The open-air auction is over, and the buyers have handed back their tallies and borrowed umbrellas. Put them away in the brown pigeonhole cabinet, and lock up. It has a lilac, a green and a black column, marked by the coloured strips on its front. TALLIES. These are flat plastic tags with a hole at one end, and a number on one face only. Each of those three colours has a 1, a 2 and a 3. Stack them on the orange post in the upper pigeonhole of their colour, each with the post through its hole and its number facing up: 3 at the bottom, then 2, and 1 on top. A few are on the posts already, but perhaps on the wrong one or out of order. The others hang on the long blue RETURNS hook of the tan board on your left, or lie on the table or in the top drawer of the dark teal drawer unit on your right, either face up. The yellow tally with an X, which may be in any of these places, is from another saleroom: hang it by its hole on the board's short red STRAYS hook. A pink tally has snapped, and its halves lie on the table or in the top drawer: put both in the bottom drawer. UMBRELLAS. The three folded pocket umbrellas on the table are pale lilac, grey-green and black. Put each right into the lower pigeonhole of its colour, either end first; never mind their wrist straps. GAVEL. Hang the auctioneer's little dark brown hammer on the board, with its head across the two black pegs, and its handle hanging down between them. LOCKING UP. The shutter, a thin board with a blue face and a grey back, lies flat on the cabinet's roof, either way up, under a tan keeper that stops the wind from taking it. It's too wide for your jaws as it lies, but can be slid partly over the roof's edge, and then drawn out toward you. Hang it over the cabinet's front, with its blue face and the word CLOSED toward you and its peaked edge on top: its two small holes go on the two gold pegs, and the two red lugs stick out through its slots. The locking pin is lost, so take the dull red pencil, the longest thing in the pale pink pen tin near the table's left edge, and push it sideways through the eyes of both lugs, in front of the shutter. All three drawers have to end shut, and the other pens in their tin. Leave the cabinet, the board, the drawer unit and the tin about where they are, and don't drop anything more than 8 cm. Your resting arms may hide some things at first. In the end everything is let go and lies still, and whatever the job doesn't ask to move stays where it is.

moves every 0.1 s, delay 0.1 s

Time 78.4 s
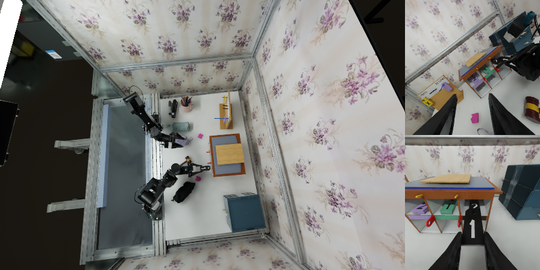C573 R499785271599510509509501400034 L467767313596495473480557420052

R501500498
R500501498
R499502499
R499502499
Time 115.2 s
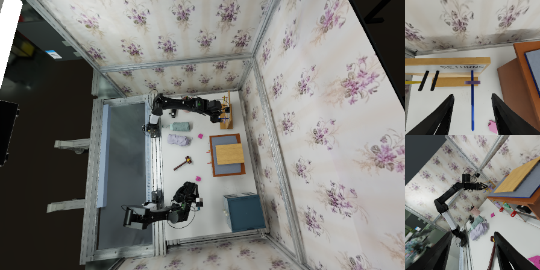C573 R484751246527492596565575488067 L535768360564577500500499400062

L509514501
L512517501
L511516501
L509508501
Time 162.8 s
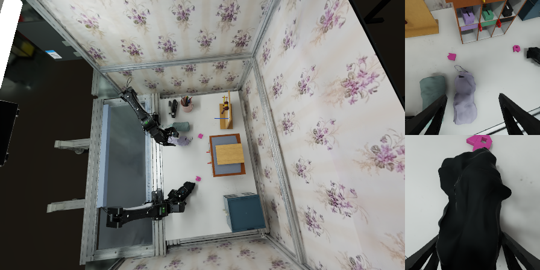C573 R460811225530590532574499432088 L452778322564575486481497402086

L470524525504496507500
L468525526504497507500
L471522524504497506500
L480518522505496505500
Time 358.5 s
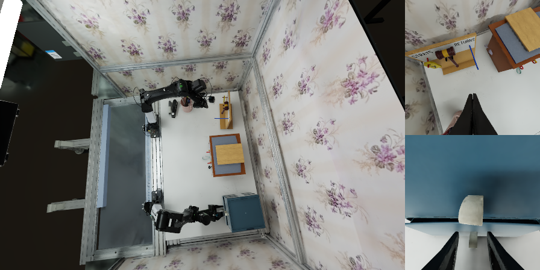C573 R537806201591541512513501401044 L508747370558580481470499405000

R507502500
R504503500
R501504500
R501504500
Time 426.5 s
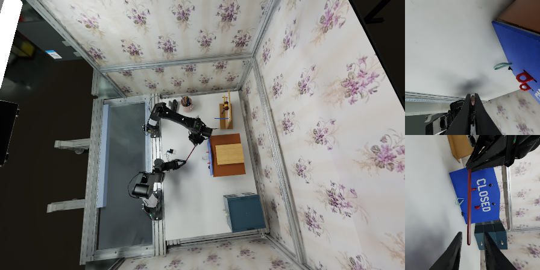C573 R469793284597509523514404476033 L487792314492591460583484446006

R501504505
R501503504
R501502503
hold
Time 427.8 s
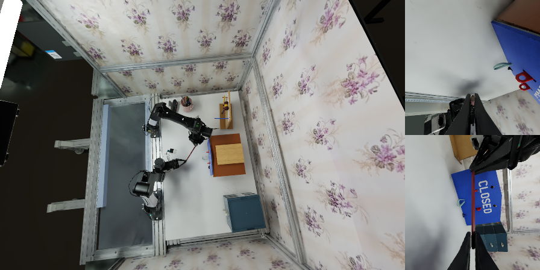C573 R469794285597509524515404478006 L487792314492591460583483446006

R500500499500500500495
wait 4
L499500501501500500525
L499500501501500500525
L499500501501500500518
hold
hold
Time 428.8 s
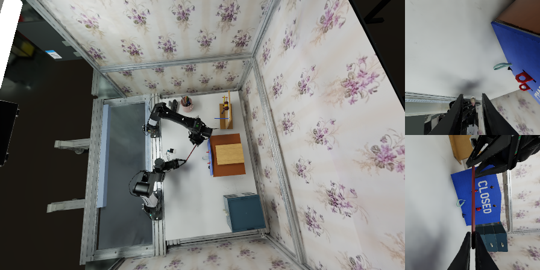C573 R469794285597509524515404477006 L487792314492591460583484446030

hold
L500487508
L501473514
L502465517
L501462524499500498500
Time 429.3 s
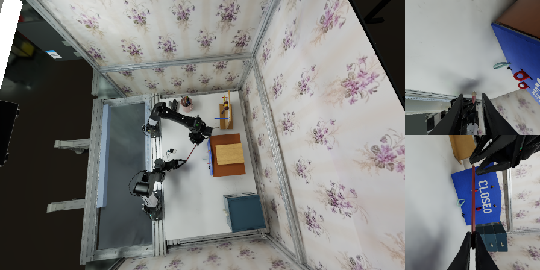C573 R469794285597509524515404478006 L488787317493591460583483447030

L496464529499501498500
L493466529499502498500
L494470519498502497500
L494476508498503496500
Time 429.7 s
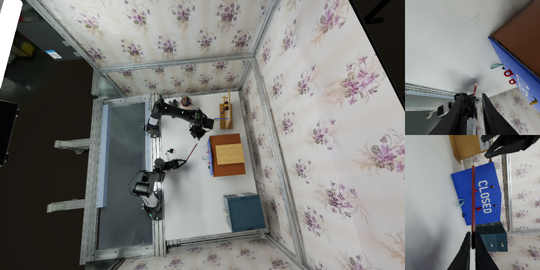C573 R469794285597509524515404478006 L489780326493592460584484448030

R500486496499499501495 L494483501498503497500
R499472492498498502495 L495486498498503497500
R499458489498497502495 L497487498498502496500
R499468493498497502495 L498487498498501496500
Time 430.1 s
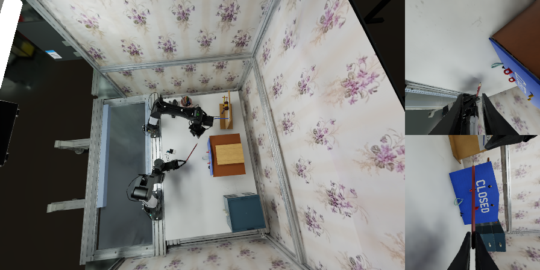C573 R469785283596509525515404476006 L488779327493592460583484447030

R499476491494496503495 L499488498498501497500
R499481489490495504495 L499492498
R499471486490495504495 L500497498
R499477491493496503495
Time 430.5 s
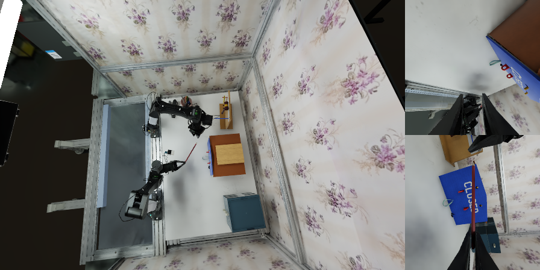C573 R469776280595511528518404477006 L488776327495591459582481447030

R502482489491494504495
R506481487490492504495
R509469483491491504495
R513472479492488504495
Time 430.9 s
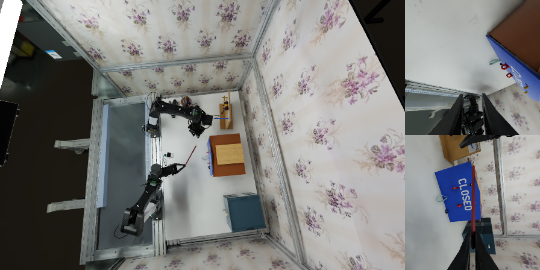C573 R471768274594515531522404481006 L488776326495591459582481447030

R518483479490485505495
R519495479489483505495
R518501481489480505495
R517504484491477504495
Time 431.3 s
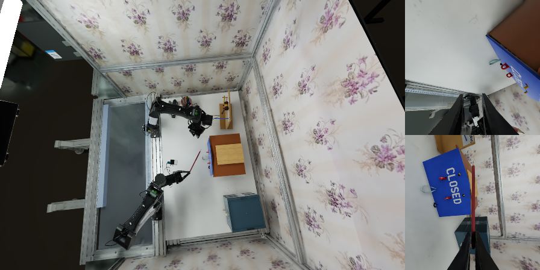C573 R481760261591520535526405486006 L488776326495591459582481447030

R517506485492475503495
R515507487494473501495
R513506490495472500495
R513503492497471498495
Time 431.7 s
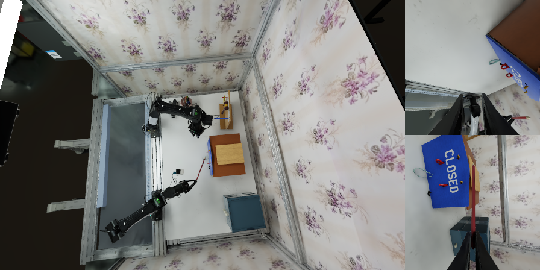C573 R492762248586526544532405493006 L488776326495591459582481447030

R514506495499472496495
R516504497501473493495
R516500499502474489495
R516504500502477487495
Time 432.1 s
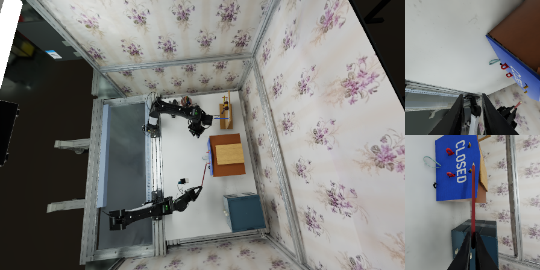C573 R499770240578530555538407498006 L488776326495591459582481447030

R516506500502480486495
R517510500502482485495
R510502503501486486495
R510505503501488486495
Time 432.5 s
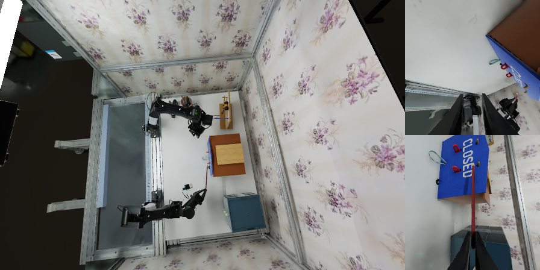C573 R506780236570526567535406499006 L488776326495591459582481447030

R511508502501490486495
R515521499501491489495
R511513498500493490495
R511505500499493488495
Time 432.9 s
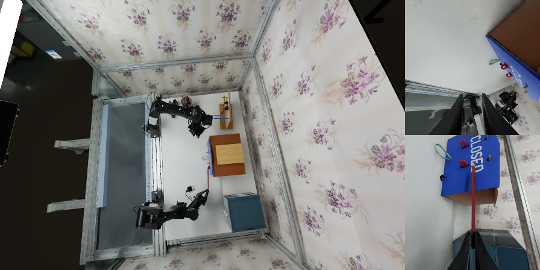C573 R509788235567523571533406499006 L488776326495591459582481447030

R513500500499493487495
R514506499499493489495
R512507499500494491495
R510503501500495491495
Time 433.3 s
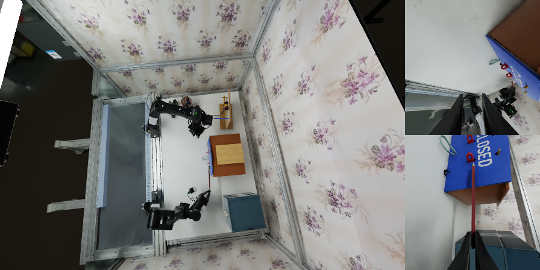C573 R512793234566519573529404500006 L488776326495591459582481447030

R509500502499495492495
R507498502499496493495
R505496504499496494495
R503498507499497495495
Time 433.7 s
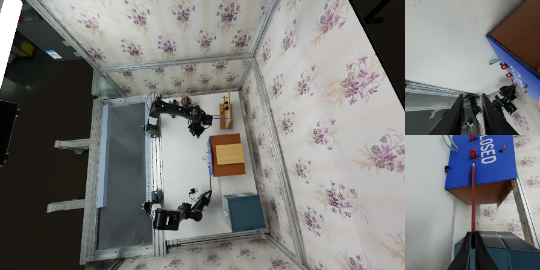C573 R514795234565516574525403500006 L488776326495591459582481447030

R502499510499497496495
R502500512499497496495
R502500512500498497495
R503500508
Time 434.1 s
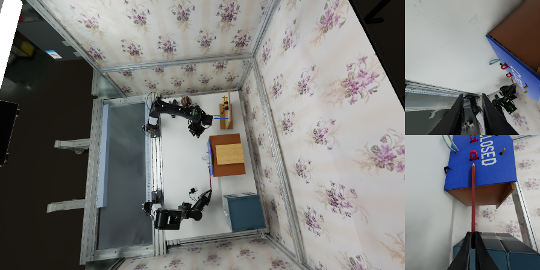C573 R514795236564515576522402501006 L488776326495591459582481447030

R503499504
R503499503
R503500503
R502500503
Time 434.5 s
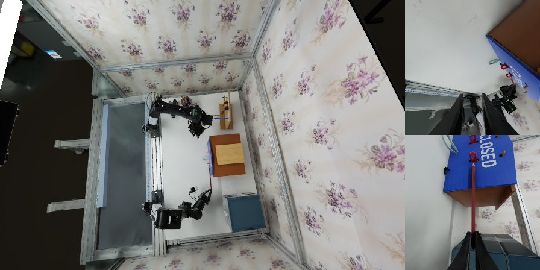C573 R514795236564514575521402500006 L488776326495591459582481447030

R502500503
R502499502
R502499501
hold
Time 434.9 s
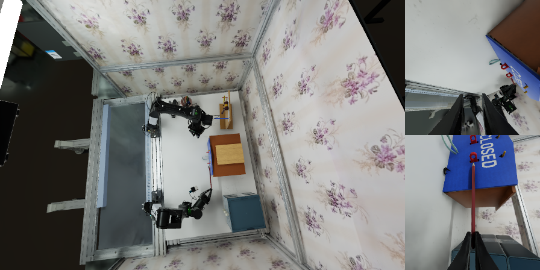C573 R515795237564514576521402500006 L488776326495591459582481447030

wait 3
R500500502
R499500504500499500495
R499501505500498500495
R499501505
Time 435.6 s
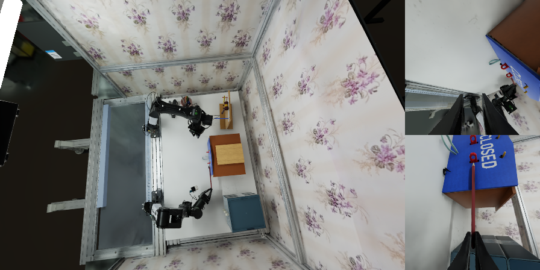C573 R515795238563514576521402501006 L488776326495591459582481447030

R500500506500498500495
R501499508500497499495
R502499508
R502500508500497499495
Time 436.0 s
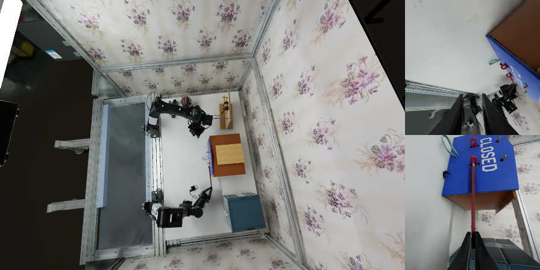C573 R515795240561514578520402501006 L488776326495591459582481447030

R502500508
R502500507500498499495
R501500507
R500500507
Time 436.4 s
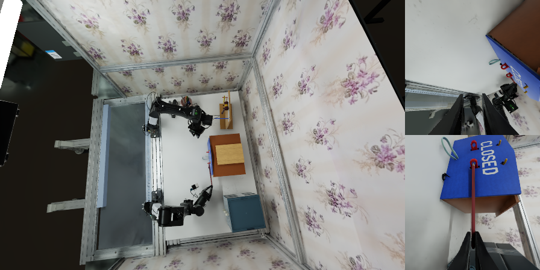C573 R516795243560513579519402502006 L488776326495591459582481447030

R499499506
R499499506
R498499506500502501495
R497500506
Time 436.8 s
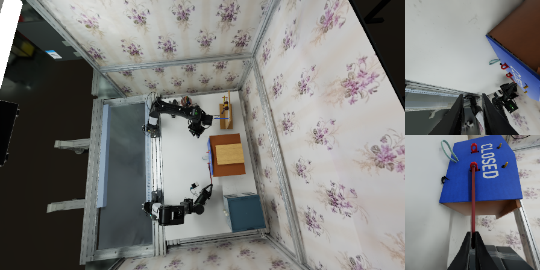C573 R516795245559513580519402502006 L488776326495591459582481447030

R496500506500503501495
R495499505500504501495
R495499504500504501495
R495499504500504501495
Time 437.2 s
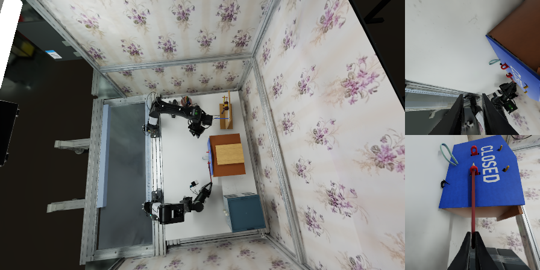C573 R515795248560513579520402501006 L488776326495591459582481447030

R495498505500504501495
R495498504500504500495
R496497504499503500495
R497497505
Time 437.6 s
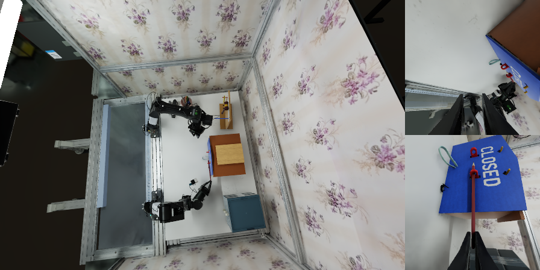C573 R514795251561513578521402500006 L488776326495591459582481447030

R497497504
R497498505
R497498505
R497498505
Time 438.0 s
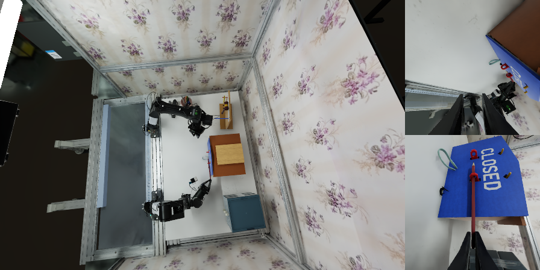C573 R514795253561513578521402501006 L488776326495591459582481447030

R497498505
R497498505
R498498504
R498498505
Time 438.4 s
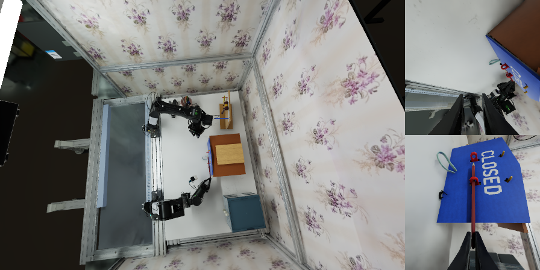C573 R513795255561514578521402501006 L488776326495591459582481447030

R498498506
R498498505
R498498505
R498498506
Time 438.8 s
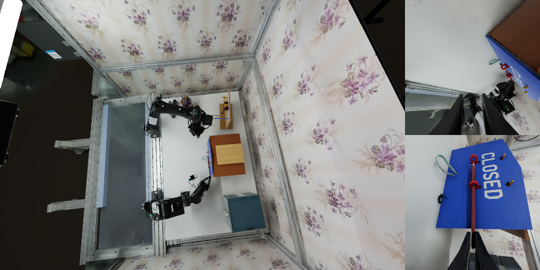C573 R513795258562514578521402501006 L488776326495591459582481447030

R498498506
R499498506
R499498506
R499498506
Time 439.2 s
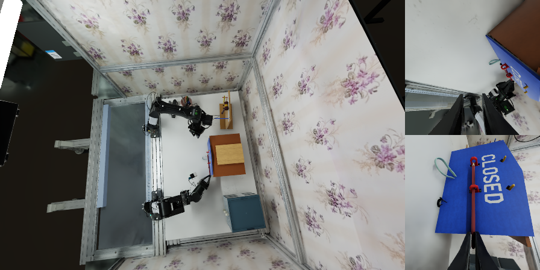C573 R513795260562514577521402501006 L488776326495591459582481447030

R499498507
R499498507
R500499506
R500499506
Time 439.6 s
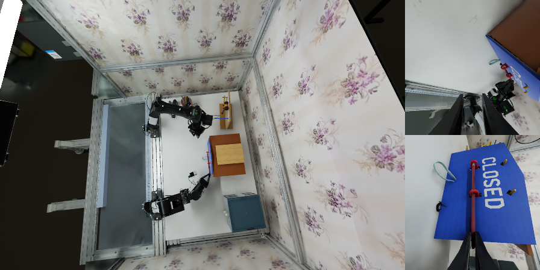C573 R512795263562514577520402501006 L488776326495591459582481447030

R501499507
R500499507
R500500507
R500500506
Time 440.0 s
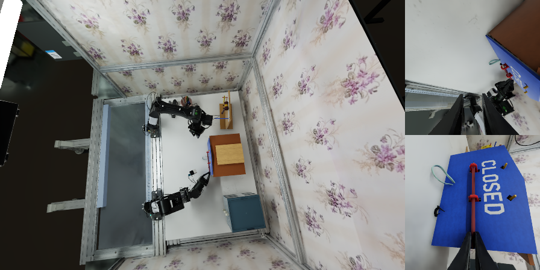C573 R512795265562514577520402501006 L488776326495591459582481447030

R501500506
R501501506
R501501507
R500501506
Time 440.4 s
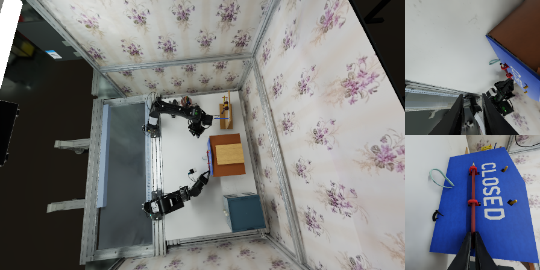C573 R512794268562513577520402501006 L488776326495591459582481447030

R500501507
R501501507
R501502506
R501502506
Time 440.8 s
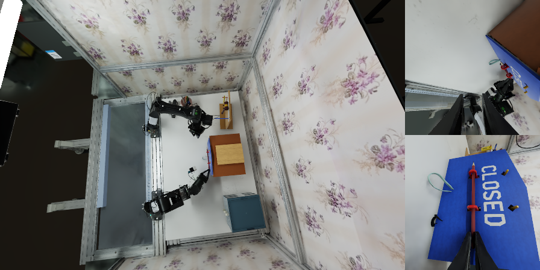C573 R512794271562514577520402502006 L488776326495591459582481447030

R501502507
R500502507
R500502504
hold
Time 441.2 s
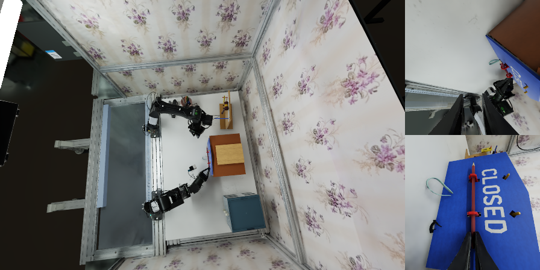C573 R511794273562514577520402501006 L488776326495591459582481447030

R501502499
hold
hold
hold
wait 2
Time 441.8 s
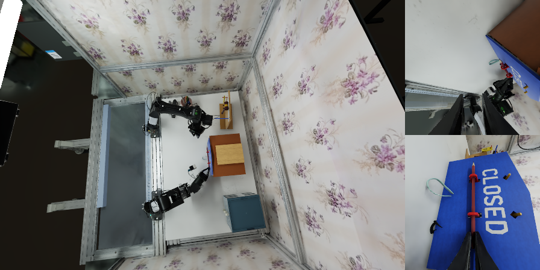C573 R512795273562514577520402502006 L488776326495591459582481447030

hold
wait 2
R501499500501501500517
R500499500501501500517
R500499500501500500514
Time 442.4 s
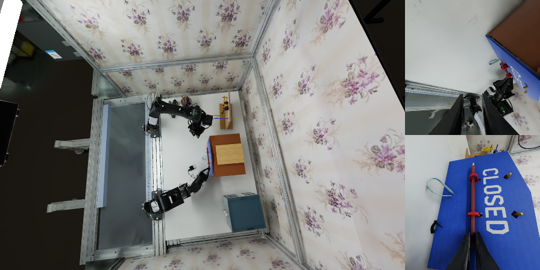C573 R512795273563514577521402501015 L488776326495591459582481447030

hold
hold
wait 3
R494497493
R488496485
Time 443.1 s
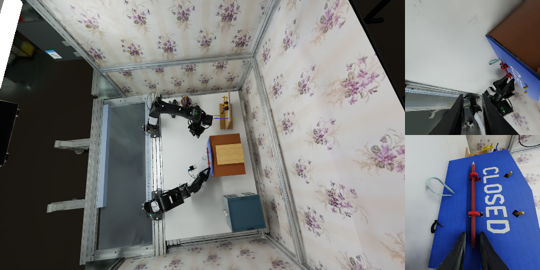C573 R512795273563514576521402501022 L488776326495591459582481447030

R482490479
R479480475
R479460475501499497500
R477453476
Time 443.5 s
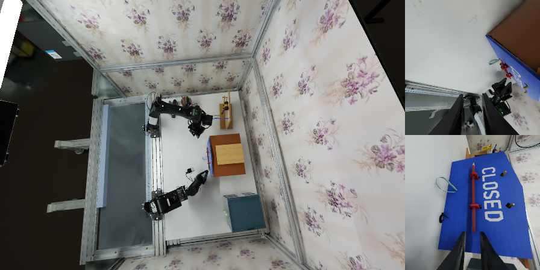C573 R507790266564513576521402500022 L488776326495591459582481447030

R482469484
R487492492497498503500
R491515498496498507500
R492519498496498507500
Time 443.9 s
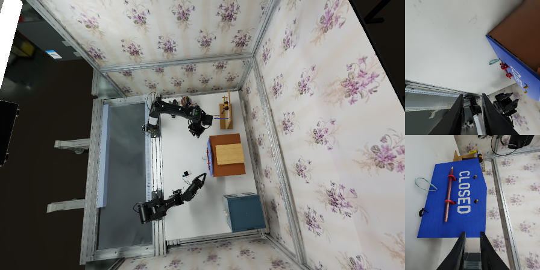C573 R504778262565508576516401497022 L488776326495591459582481447030

R493513498497498504500
R494511498497498503500
R495508498498499502500
R498504499
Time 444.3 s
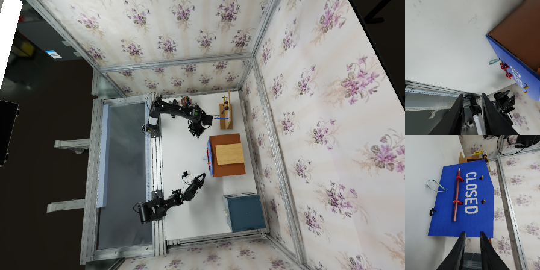C573 R503782262563513577521402500022 L488776326495591459582481447030

hold
hold
hold
hold
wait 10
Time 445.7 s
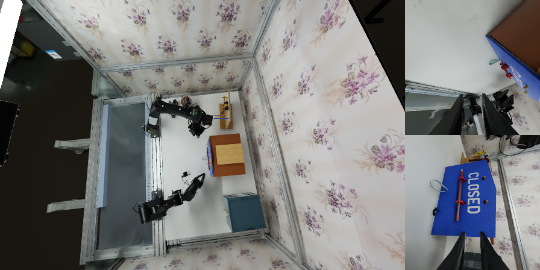C573 R502783262563514577521402501022 L488776326495591459582481447030

hold
hold
hold
hold
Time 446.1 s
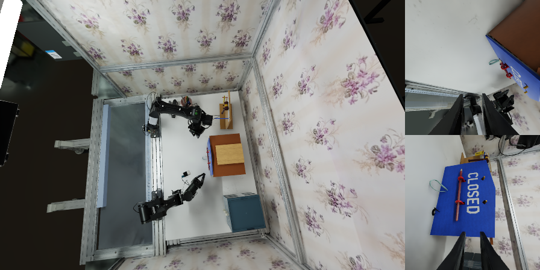C573 R502782262563513577520402501022 L488776326495591459582481447030

hold
hold
hold
hold
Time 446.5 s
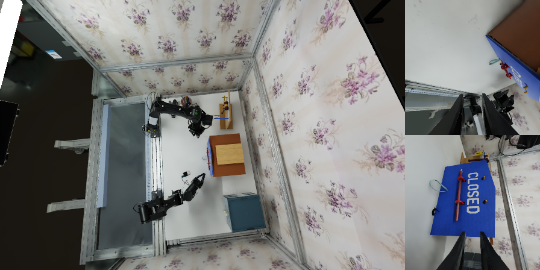C573 R502782262563513577520402501022 L488776326495591459582481447030

done
